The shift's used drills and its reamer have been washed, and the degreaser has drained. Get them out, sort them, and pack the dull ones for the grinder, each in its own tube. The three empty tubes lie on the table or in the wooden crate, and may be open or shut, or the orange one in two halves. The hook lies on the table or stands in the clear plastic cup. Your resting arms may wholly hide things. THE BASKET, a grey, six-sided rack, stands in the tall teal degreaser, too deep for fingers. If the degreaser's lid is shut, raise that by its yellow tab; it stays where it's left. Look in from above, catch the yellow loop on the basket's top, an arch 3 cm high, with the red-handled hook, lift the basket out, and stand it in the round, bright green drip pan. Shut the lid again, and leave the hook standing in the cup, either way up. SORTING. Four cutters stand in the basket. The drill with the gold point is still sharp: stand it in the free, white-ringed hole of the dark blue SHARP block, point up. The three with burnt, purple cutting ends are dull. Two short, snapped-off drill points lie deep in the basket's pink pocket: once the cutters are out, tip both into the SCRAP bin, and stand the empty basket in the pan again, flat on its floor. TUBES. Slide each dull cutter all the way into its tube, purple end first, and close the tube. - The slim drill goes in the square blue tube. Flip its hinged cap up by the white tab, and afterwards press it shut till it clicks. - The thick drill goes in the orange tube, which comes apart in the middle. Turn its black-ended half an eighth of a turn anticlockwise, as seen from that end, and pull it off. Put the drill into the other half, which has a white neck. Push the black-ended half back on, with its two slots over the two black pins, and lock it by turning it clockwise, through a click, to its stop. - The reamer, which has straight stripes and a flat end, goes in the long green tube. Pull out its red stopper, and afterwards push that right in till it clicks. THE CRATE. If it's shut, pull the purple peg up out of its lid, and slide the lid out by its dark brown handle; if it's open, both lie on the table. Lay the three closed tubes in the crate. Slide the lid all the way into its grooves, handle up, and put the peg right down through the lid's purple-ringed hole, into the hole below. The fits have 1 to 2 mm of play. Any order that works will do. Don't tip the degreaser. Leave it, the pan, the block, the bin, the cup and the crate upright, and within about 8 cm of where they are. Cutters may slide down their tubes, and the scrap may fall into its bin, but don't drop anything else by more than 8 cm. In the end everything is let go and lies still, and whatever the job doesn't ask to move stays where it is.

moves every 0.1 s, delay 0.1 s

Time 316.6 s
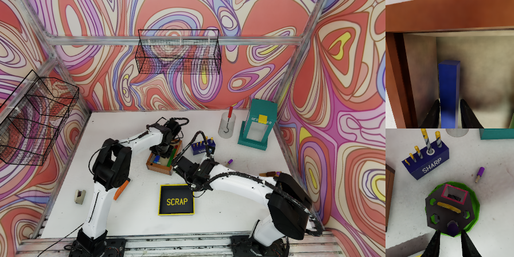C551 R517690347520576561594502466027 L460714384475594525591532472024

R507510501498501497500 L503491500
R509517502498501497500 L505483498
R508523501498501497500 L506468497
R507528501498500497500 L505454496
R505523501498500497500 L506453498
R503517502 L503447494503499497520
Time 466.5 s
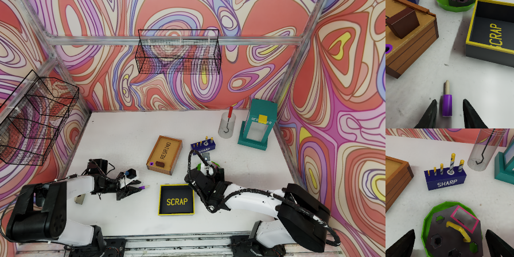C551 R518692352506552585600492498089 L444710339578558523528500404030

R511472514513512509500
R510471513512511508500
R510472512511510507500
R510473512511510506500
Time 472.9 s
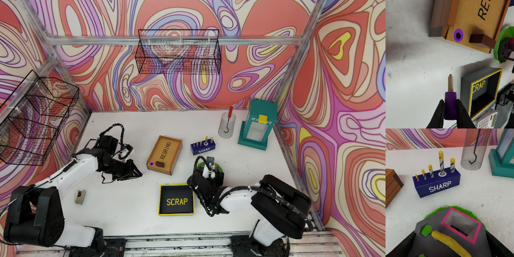C551 R521700356511542590599500488079 L444696346554583512583445505013

L502482507481478500490
L502483506481478500490
L503482505481478500490
L502483505481478500490
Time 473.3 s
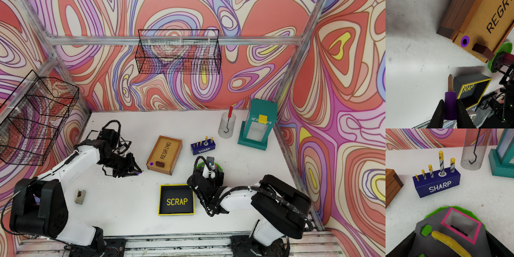C551 R521700356511542590599500488079 L444692348552585505580449532013

L502482505481478500490
L502483504481478500490
L502482504481478501490
L503482503481477500490
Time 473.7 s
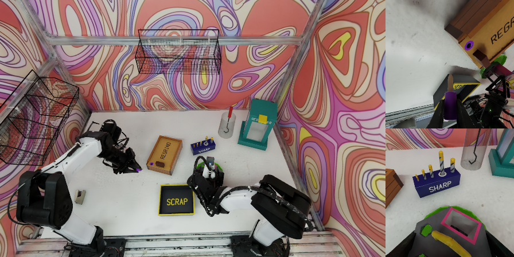C551 R521700356511542590599500488079 L445689349551586499571458556013

L503483503480477500490
L504484503480478500490
L507487508479478500490
L509489512479478499490
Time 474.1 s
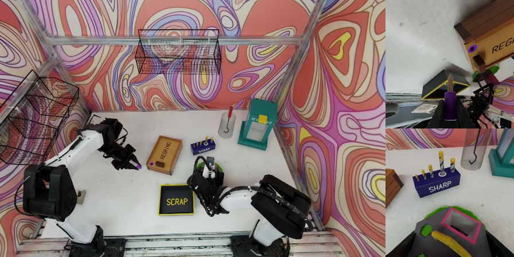C551 R521700356511542590599500488079 L445687351551586492558472576013

L514494518479478499490
L517498522480478499490
L515497516486484499490
L515498515488485498490
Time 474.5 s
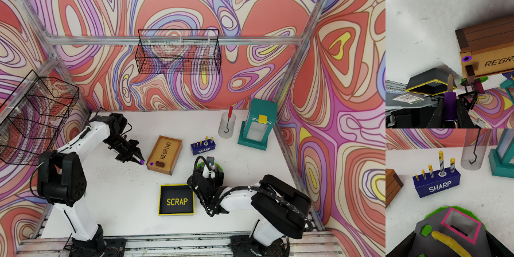C551 R521700356511542590599500488079 L448689359552584486543488589013

L514497514489487498490
L514497517490488498490
L513498515491489498490
L510499507493492499490
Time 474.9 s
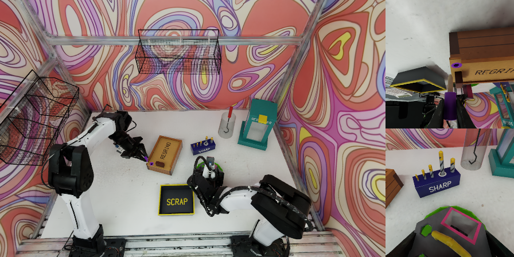C551 R521700356511542590599500488079 L451691364554583483534497594013

L508499503495494499490
L507500501497496499490
L507501502498497498490
L506502503499497498490
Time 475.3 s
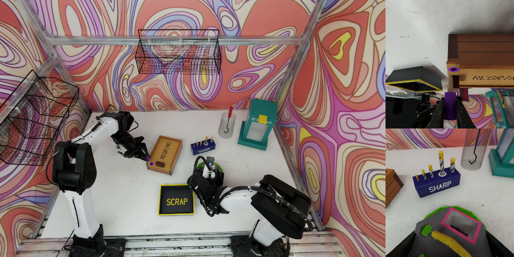C551 R521700356511542590599500488079 L451693364554582482531501595013

L506504503499497498490
L506504502499497498490
L505502501499498498490
L505500500
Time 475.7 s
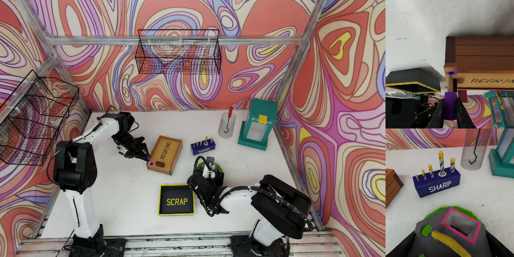C551 R521700356511542590599500488079 L452695365554582483530501595013

L505498500
L505498500
L505497499
L505497499
L504498499
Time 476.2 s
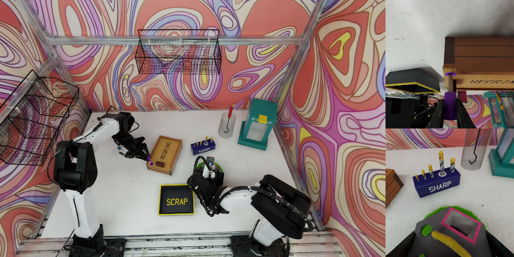C551 R521700356511542590599500488079 L452695365555582483529501596013

L503498499
L501498500
hold
hold
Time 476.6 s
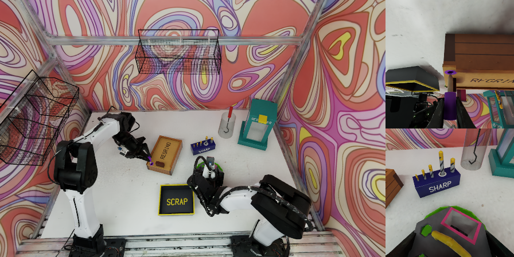C551 R521700356511542590599500488079 L453694365556581482528501596013

hold
L500502500
L500504501
L500507501
L500509501
L500510501
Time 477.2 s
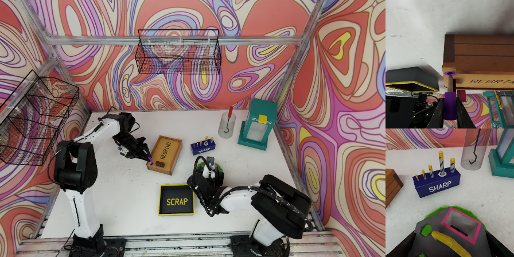C551 R521700356511542590599500488079 L453695365556581483528501596013

L500511501
L499509502
L499508501
L499506501
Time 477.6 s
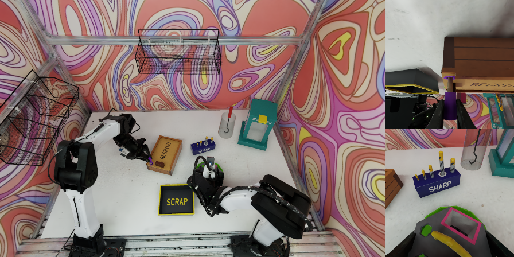C551 R521700356511542590599500488079 L453697365557581483528501596013

L499505501
L499505501
L499505501
L499504501
L499503501
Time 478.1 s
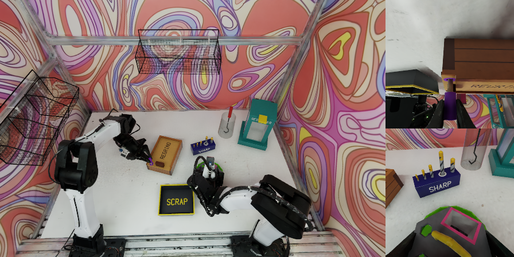C551 R521700356511542590599500488079 L453698365557581482528501596013

L499502501
L498501501
hold
L499501501
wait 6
L499504501
L499507501
L499509501
L500511501
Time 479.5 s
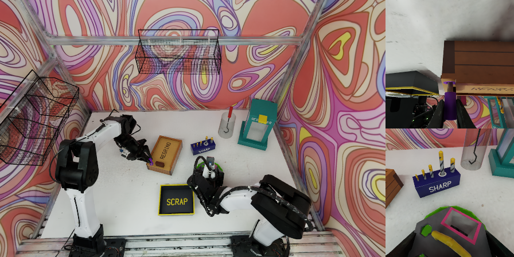C551 R521700356511542590599500488079 L453700365556581482529502596013

L500510501
L500509501
L501506501
L501506501
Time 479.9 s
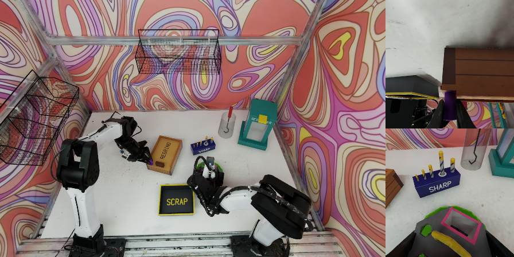C551 R521700356511542590599500488079 L453701365556581482529502596013

L500506501
L500506501
L500505501
L500505501
L500505501
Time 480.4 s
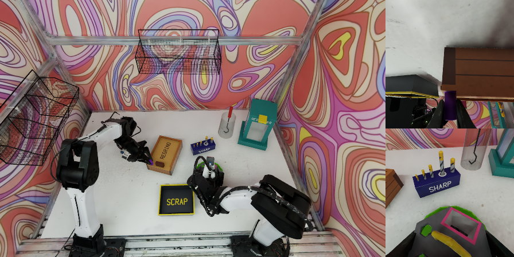C551 R521700356511542590599500488079 L453701365557580482528502596013

L500505501
L500505501
L500505501
L500505501
L500505501
L500505501
L500505501
R500486500 L500503501502500501517
R500472500 L500500501502500501517
R496463496496500502490 L500500501502500500515
R488457494494501506490 L501495499
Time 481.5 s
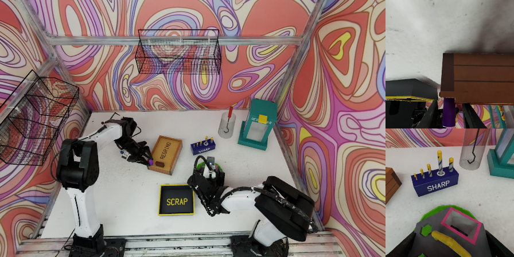C551 R522697355511544589599498488079 L453703366555582484528500596029

R481463488488501511490 L502494498
R478475479482501513490 L501494497
R478485473477500513490 L499485498
R479488470476501514490 L497476498
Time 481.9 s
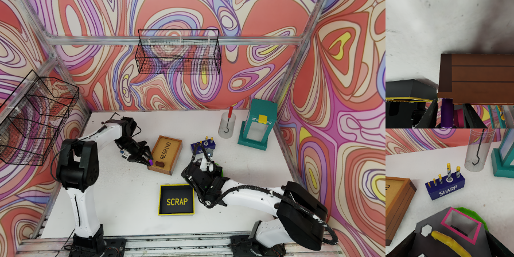C551 R514686353506556583599508487079 L453703366555582484528500596029

R480489469475502515490 L493468498
R480490469475502515490 L490461498
R478492469475502515490 L479462495
R477494469474501515490 L470464490
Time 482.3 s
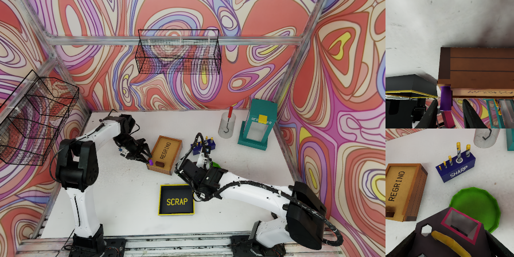C551 R507683346497573568597520483079 L450698367556582484528500596029

R476497469474501516490 L463465487499501499500
R475497469475501516490 L461463486
R474497470475501516490 L475467488501503499500
R472496471475501517490 L489473489502504499500
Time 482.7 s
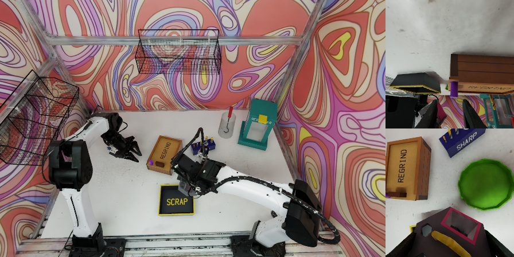C551 R500683337485588546593528475079 L437693366556581483525503597029

R471495472475501518490 L499477490502504499500
R471494472475501518490 L503479492502503498500
R471493473475501518490 L503479494502502498500
R471492475476501518490 L503480494502502498500
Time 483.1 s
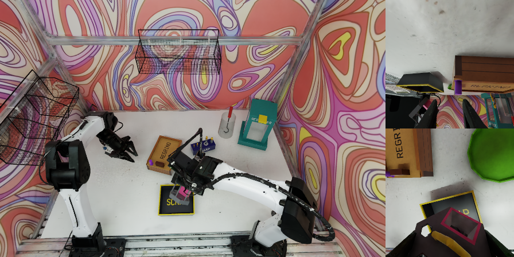C551 R493685330474593527589534468079 L437692365555581482527503596029

R471491475476501519490 L503482496
R470490475476501519490 L503488497
R469488477475501520490 L503495498
R469487479476501520490 L502500499
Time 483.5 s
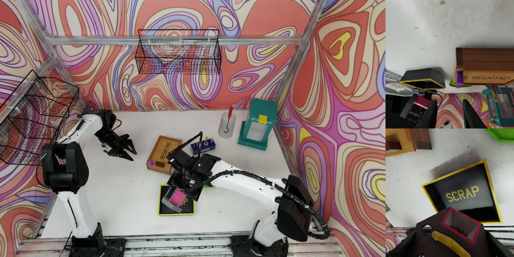C551 R488686323462592506583537458079 L437688364555582483529501596029

R475486486482501517490
R476485487483500517490
R479487487482500517490
R483490489484500514490 L500502501
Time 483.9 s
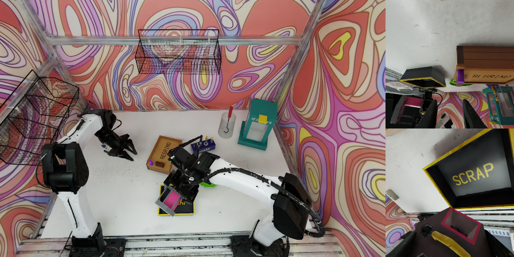C551 R482684319449586490576539449079 L437687363556581483528500596029

R484492489482500515490 L500502501
R484491489480499516490 L500502501
R486490491484499514490 L499502501
R489489493482499515490 L499502501
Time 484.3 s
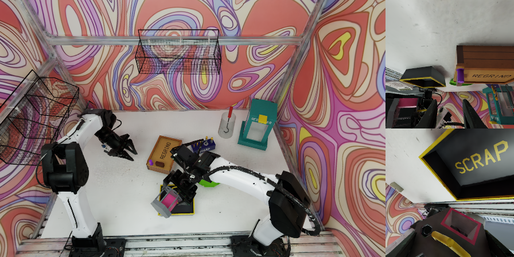C551 R480685318442579480572538442079 L437687363556581483528500596029

R491487494480499517490 L499502501
R493488496477499519490 L500502501
R494488496476498520490 L500502501
R493485495475497522490
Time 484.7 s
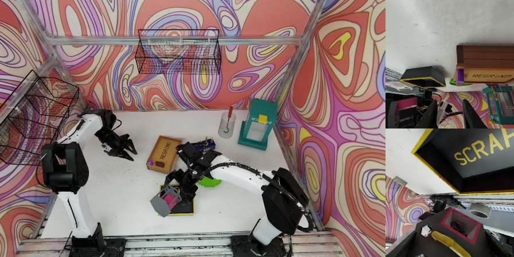C551 R480686318433567468566534433079 L437687363556581483528500596029

R493483495475497523490 L500502501
R494481495475497523490
R495480496475497523490
R495479495481497519490
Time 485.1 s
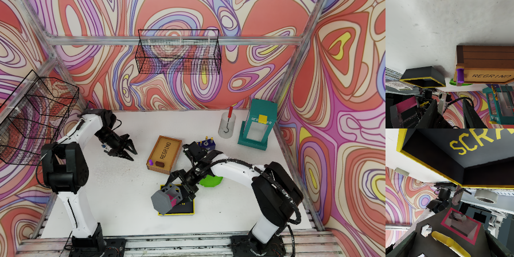C551 R480687319424548457560528425079 L437687364556581483528500596029

R495480495488497515490
R496480495493497511490
R497482496495497508490
R498485496495497507490
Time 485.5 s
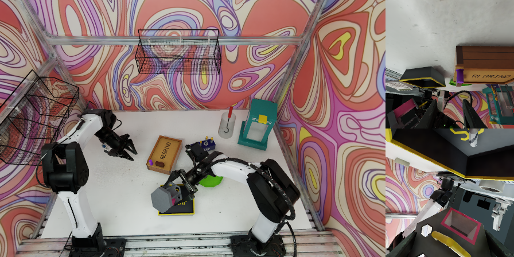C551 R479685319420538453558527423079 L437688364556581483528500596029

R498486496496498506490
R498488497497498505490
R499491499498499504490
R499493500
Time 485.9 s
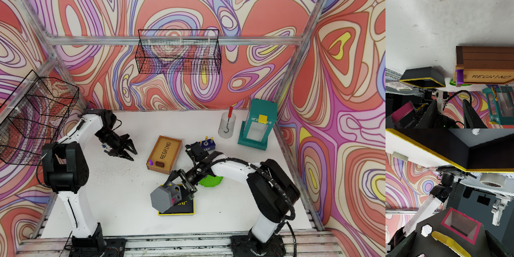C551 R479683318420534451558526423079 L437688364556581483528500596029

R499495500
R499497501
hold
hold
